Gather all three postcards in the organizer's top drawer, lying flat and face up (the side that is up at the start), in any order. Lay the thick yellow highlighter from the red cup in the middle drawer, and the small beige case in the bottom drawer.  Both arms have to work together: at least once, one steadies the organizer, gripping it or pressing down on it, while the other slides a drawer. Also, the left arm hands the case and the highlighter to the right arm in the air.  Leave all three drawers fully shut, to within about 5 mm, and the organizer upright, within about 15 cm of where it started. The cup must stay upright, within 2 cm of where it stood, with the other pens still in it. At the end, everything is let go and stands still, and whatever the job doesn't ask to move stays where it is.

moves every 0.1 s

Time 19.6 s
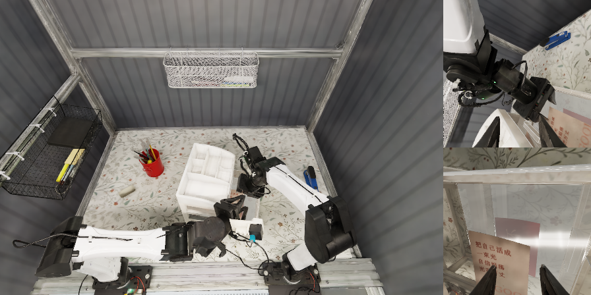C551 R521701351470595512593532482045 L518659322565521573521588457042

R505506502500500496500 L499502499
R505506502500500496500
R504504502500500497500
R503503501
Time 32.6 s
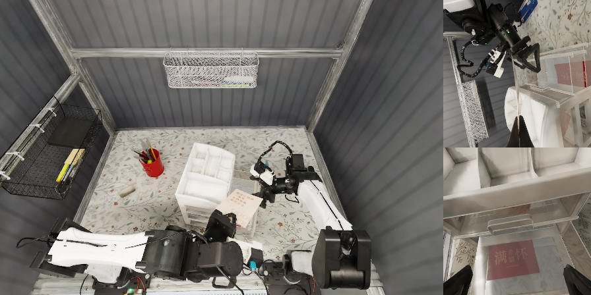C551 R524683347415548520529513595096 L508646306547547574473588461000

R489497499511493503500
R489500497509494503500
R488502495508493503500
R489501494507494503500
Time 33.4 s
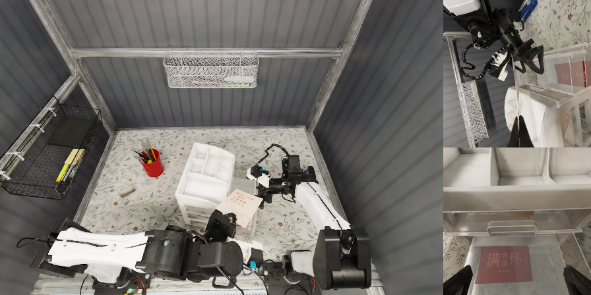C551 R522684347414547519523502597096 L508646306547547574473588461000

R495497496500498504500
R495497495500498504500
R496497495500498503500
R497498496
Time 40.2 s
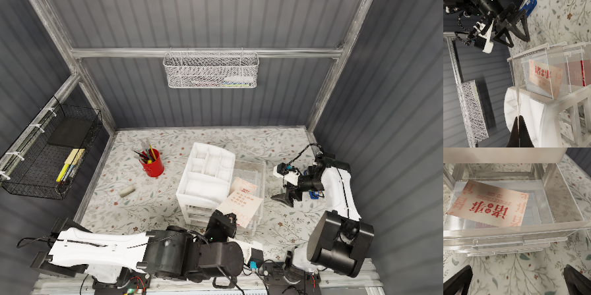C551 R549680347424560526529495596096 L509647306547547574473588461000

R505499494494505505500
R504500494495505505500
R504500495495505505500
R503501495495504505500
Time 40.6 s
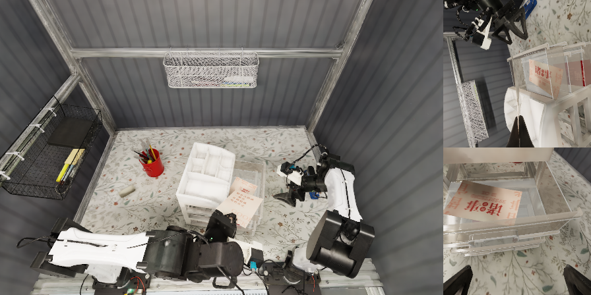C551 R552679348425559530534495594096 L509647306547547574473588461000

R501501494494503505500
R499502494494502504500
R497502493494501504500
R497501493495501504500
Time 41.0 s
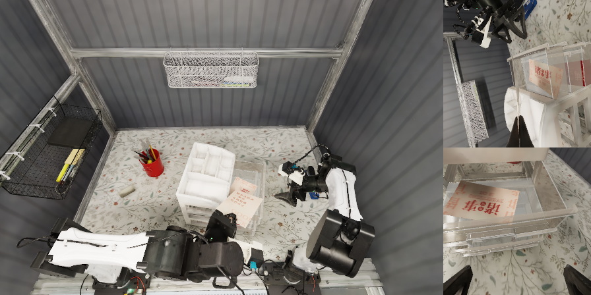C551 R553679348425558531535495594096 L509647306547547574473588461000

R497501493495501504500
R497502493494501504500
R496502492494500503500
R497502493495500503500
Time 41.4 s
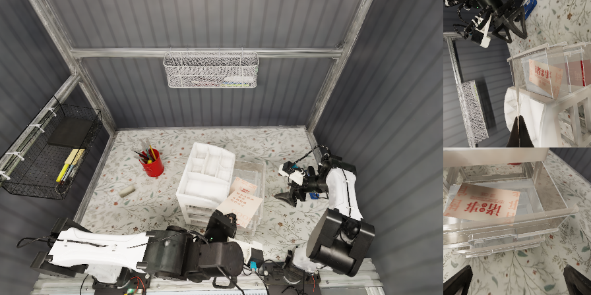C551 R552679348424558530535498593096 L509647306547547574473588461000

R497502494497500502500
R498502496
R499502498
hold
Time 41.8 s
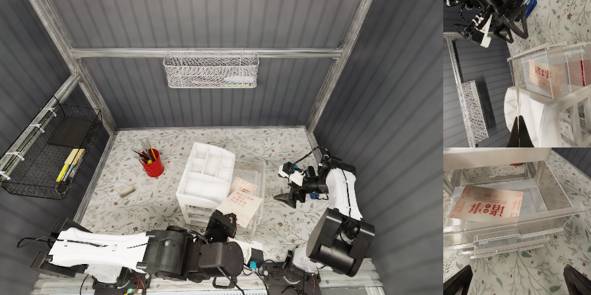C551 R552679346423557529536501593096 L509647306547547574473588461000

hold
hold
L505503513498496502500
L511506527495492504500
L515507535494489504500
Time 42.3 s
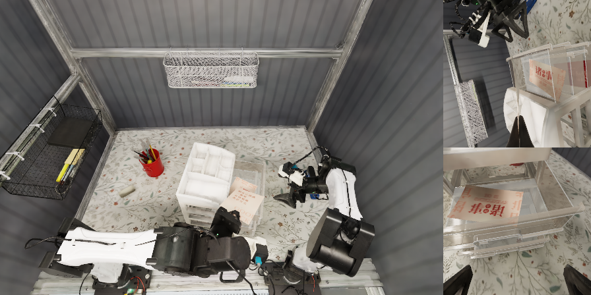C551 R552679346423557529536501593096 L511647309545549575472587460000

L513508539493487505500
L511508537492487505500
L509508534491488505500
L507513535491488506500
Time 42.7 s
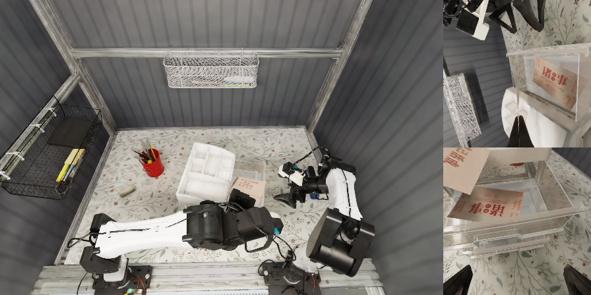C551 R552680346423557529536501593096 L519650324531555578476583450000

L504518534492489507500
L501518528493491507500
L498522523494494506500
L497524520495496504500
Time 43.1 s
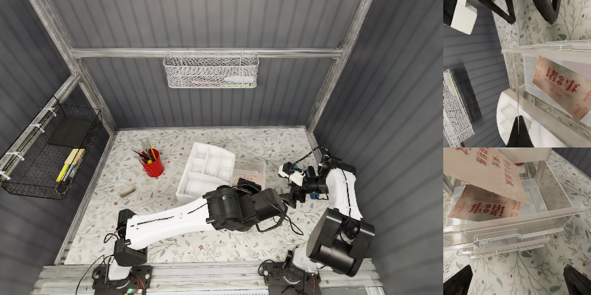C551 R552680346423557529536501593096 L521655334521560577477579444000

L498526519497498502500
L501530520
L503528520
L505519520499501496500
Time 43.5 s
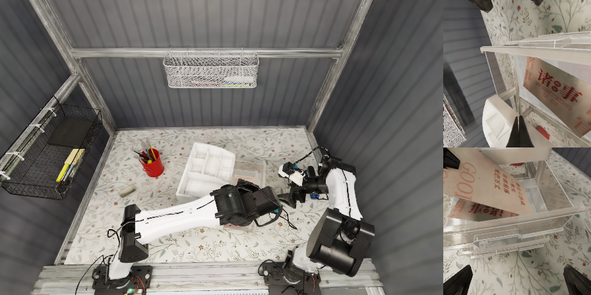C551 R552680346423557529536501593096 L520667339515564576473576441000

L505509513497497494520
L503503505495494493520
L502503499492491493514
L499511496489489496500
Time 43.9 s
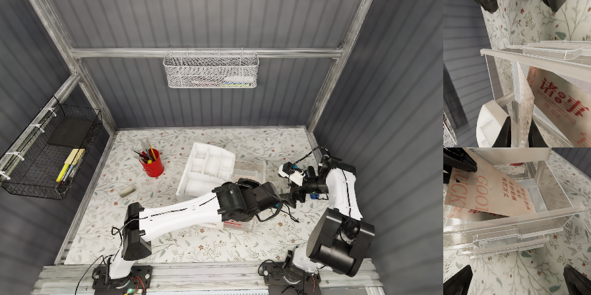C551 R552680346423557529536501593096 L523670342516565574482576438019

L495520493485492497507
L491524491481495497507
L489524490479497496500
L490523489477498496500
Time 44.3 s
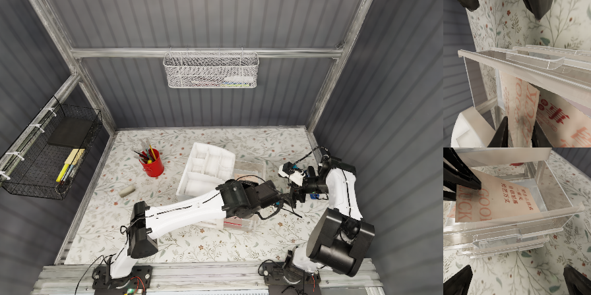C551 R552680346423557529536501593096 L523676341515575564487566426025

L491520485475500494500
L492517481474502492500
L491508478475502492500
L494493478477503490500
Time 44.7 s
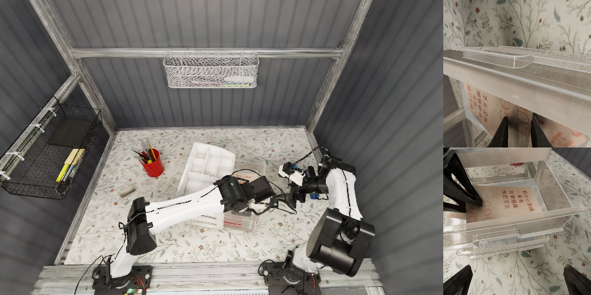C551 R552680346423557529536501593096 L521685337518587545489547413025

L497465477487501491500
L495446476495500495500
L487430478506495495500
L479433479513492497500
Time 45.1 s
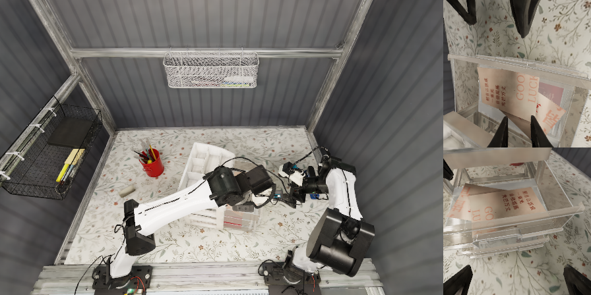C551 R552680346423557529536501593096 L523668332529585544495547412025

L469449478516490501500
L465445481518489498500
L467437481518492494500
L470434480517494491500
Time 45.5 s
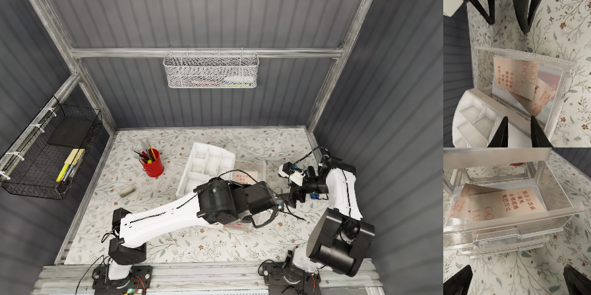C551 R552680346423557529536501593096 L518655324528577558499560420025

L476452487512496493500
L482470496508496496500
L485485503504496499500
L487491503503496500500
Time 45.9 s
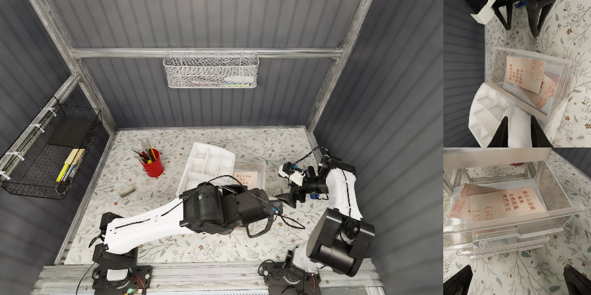C551 R552680346423557529536501593096 L516647321531571563503566425025

L488492503502497500500
L489492502501497500500
L490493502
L492492501
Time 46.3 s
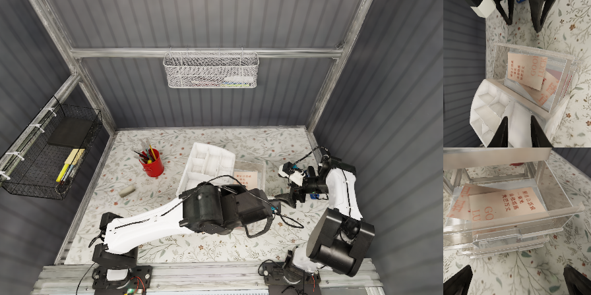C551 R552680346423557529536501593096 L514647321528571564503566425025

L495492500
L498493500
L499496500
hold
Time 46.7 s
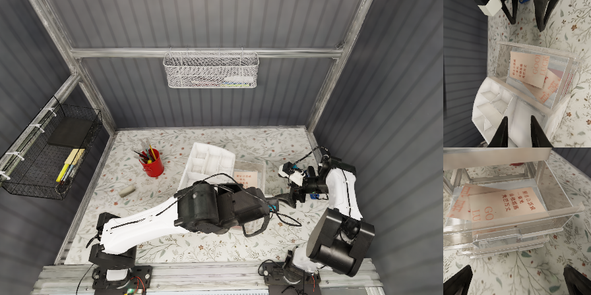C551 R552680346423557529536501593096 L513645321529570565505567426025

L502501500
L502502500
L502502500
L502502500
L502502499
L502502499
L502502500
L501501500
L501502500
R489503495500495501500 L487499504501494497505
R479505491500489502500 L473496509502488495505
R477505490500488502500 L469493510503486494500
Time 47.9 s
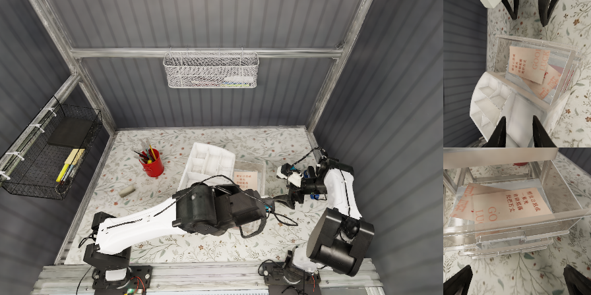C551 R549681345422557525531501595096 L509646322526570566508567426029

R473504495500490502500 L463486513504484491500
R471503499498494502500 L459487515504482491500
R468503502498497501500 L454491515504481492500
R476500504 L466493512504485494500
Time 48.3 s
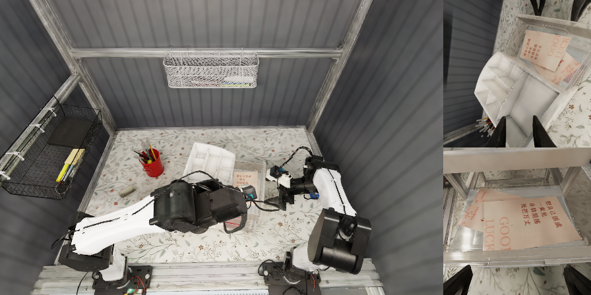C551 R541683344419556516522504597096 L498643325521567571523567430029

R478497507 L464495511503486495500
R476497510501503500500 L461496512503485496500
R471498511 L453497513503483496500
R476497511500503499500 L460496511503485497500
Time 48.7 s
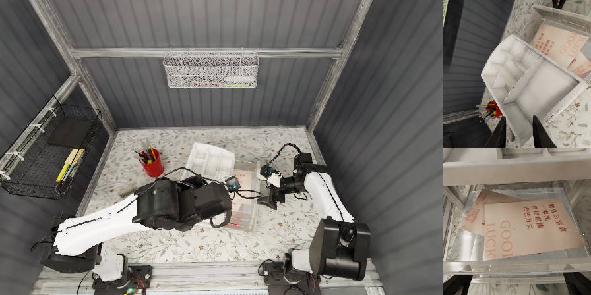C551 R532683345419556515521505598096 L486641328514564576538567436029

R476497512501504499500 L458497511502485497500
R473497513502504499500 L456500512502484497500
R468497512503503498500 L451502514501482497500
R478496512503504498500 L463500509501486498500
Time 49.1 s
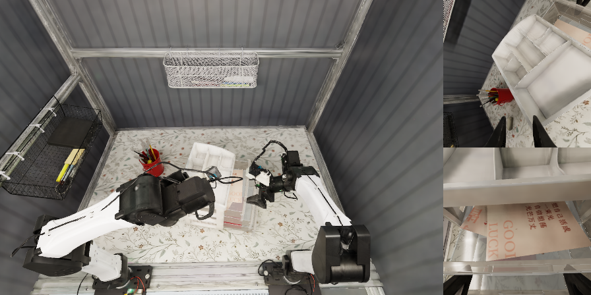C551 R522684346419557514521506598096 L473640332506562578552565444029

R475497514503504499500 L464502510500486497500
R469498514503504499500 L462507512499485496500
R469497513504502499500 L464509512498486497500
R470496513505502499500 L464507514498484495500
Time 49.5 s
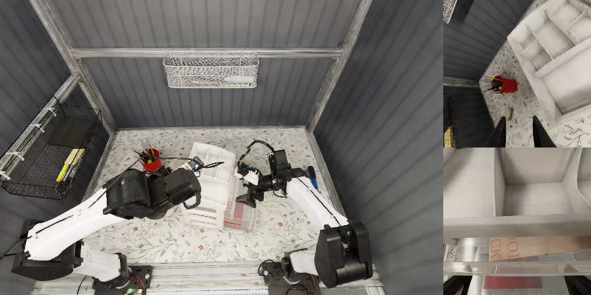C551 R513684346419557513520507598096 L462640336498562578563562453029

R473495515505503499500 L465508516497483493500
R478496514505502499500 L472510513497486495500
R480497513504502500500 L473512514496486494500
R482496513505502500500 L473513516495485492500
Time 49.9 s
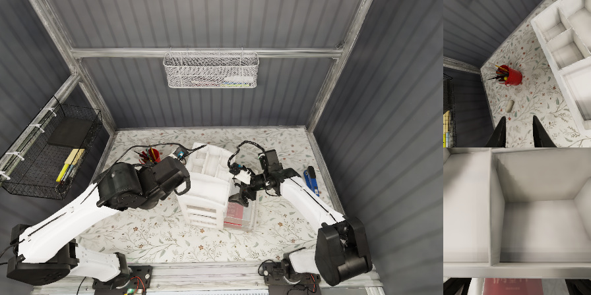C551 R507685347419558512519507598096 L453641340489563577572558462029

R486494512505502500500 L478512513496488493500
R489493510506500500500 L478514515495487492500
R492492508507499501500 L478517517495485491500
R493491508507499501500 L483515515495488492500
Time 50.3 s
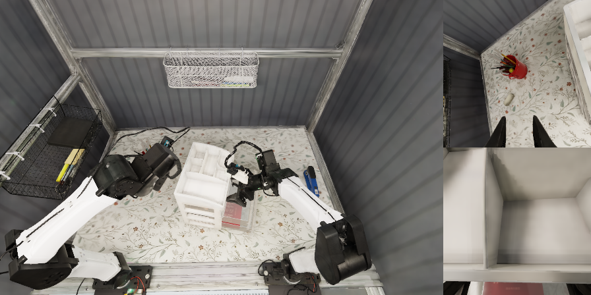C551 R506685347420558512520507598096 L442644347479567571583551476029

R505489500508496504500 L482516516495487492500
R518486493509492507500 L481516518495486490500
R518486491509492507500 L483515516495488492500
R525484491508495511500 L485517517495488493500
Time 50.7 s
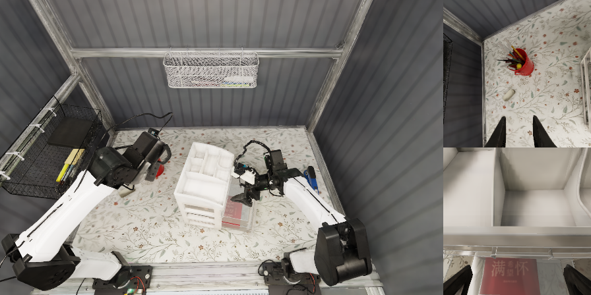C551 R511684347417554512517505598096 L434646352474570566590543489029

R529483491508497513500 L488519518495488492500
R532483492507498515500 L486521520495487492500
R522488496505500509500 L483524524496484491500
R507493497503499504500 L484527527496483489500
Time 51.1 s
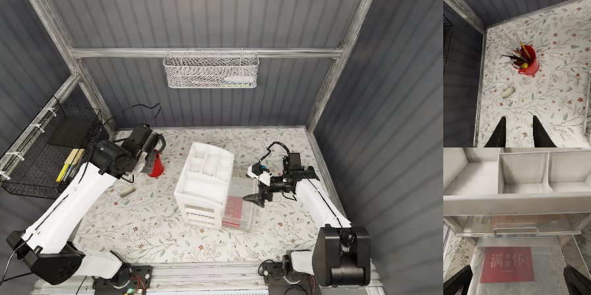C551 R522681347412545517520504598096 L427650359469574560593536504029

R498497497 L489525523497487491500
R498497499 L494530525498487490500
R498497499 L496533527499486490500
R498497500 L496533528500486490500
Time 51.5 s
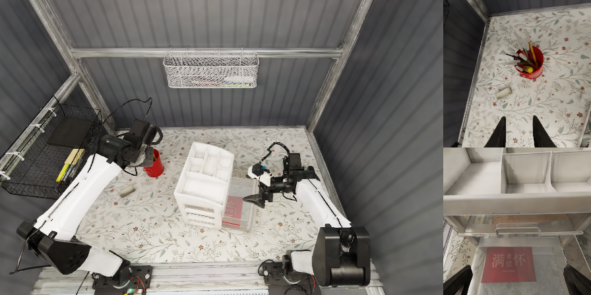C551 R522681346412544516520504598096 L423655365467576555594529517029

R498497500 L498538530500486490500
R498497500 L501540530501486490500
R498497500 L501539530501486490500
R498497500 L502534525501489492500
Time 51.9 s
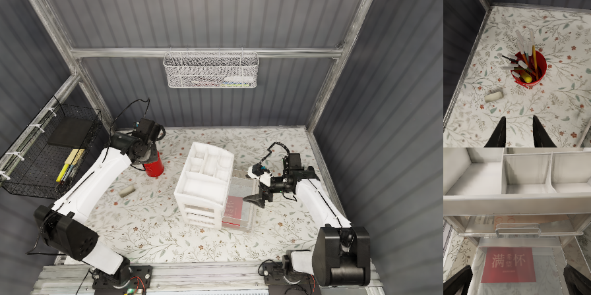C551 R522681346412544516519504598096 L422665373465579551593521531029

R498498500 L501530520500491493500
R499498500 L500527516499493495500
R500498501 L499526514498494496500
L499526511497495497500
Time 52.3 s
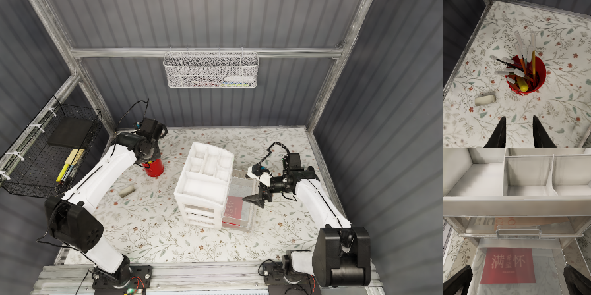C551 R521681346412544516519503598096 L421672379464580549590516540029

L499524509497496498500
L499521507497497498500
L499521506496498499500
L499521505496498499500
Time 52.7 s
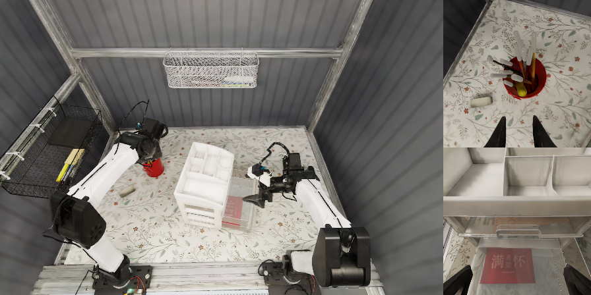C551 R521681346411544516519502598096 L421675382464580548589515543029

L499521505496498499500
L499520504496498499500
L499518502496498499500
L499516501496499499500
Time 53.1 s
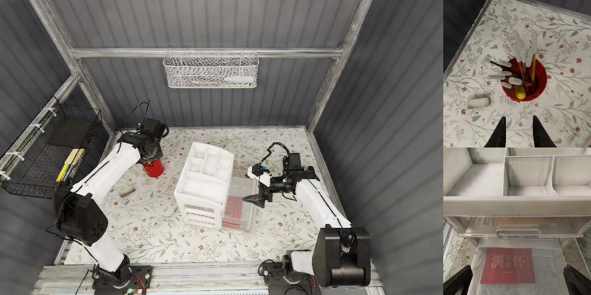C551 R521681346411544516519502598096 L421677383463580547588514545029

L499514500496500499500
L499514500496500500500
L500514499496500500500
L500514499496500500500
